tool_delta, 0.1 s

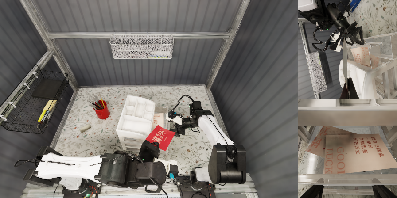R 106 720 384, -83 55 12, 15 1 99, 74. L 27 562 216, 44 48 76, -26 88 -41, 2. Camera 886, -1 77 63, 100 1 0

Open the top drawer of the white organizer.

R481493468503501497481 L500500500500500500498
